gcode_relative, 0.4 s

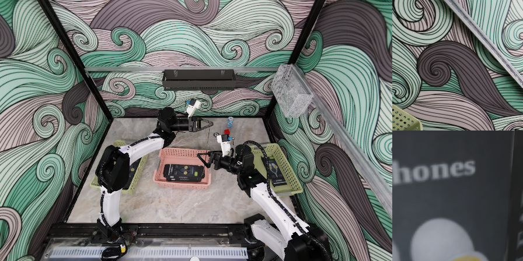R 271 -101 246, 51 83 -22, 53 -51 -68, 93. L 369 -124 340, -8 -99 11, -65 14 74, 58. Camera -133 -66 883, 65 1 -76, 0 -100 -1

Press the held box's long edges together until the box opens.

T1 G91 G1 X-0.5 Y8.6 Z0.9 A5.9 B-1.6 C5.8 S93.8
T2 G91 G1 X1.0 Y-0.4 Z0.3 A-0.2 B-0.3 C0.4 S50.9
